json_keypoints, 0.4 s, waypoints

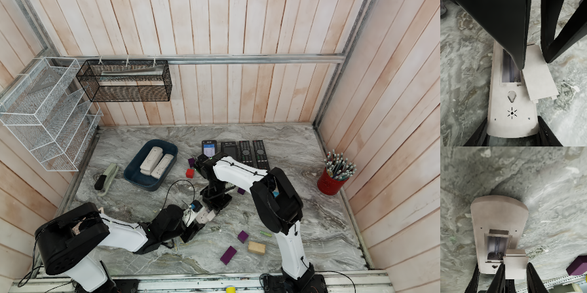R 254 -46 48, -21 10 -97, -64 -77 6, 24. L 228 17 13, 48 -61 -63, -79 -61 0, 49. Camera -138 -68 891, 64 -1 -77, -2 -100 -1
{"right": {"points": [278.9, -57.8, 164.7, 267.9, -29.4, 46.6, 239.8, -62.9, 49.2]}, "left": {"points": [170.7, 90.7, 88.5, 201.1, -3.9, 13.0, 255.3, 38.2, 13.3]}}

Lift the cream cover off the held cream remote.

{"right": {"points": [250.4, -104.6, 181.0, 249.6, -72.2, 63.8, 219.6, -98.0, 63.5]}, "left": {"points": [170.7, 90.7, 88.6, 203.9, -1.8, 13.0, 252.6, 36.0, 13.3]}}
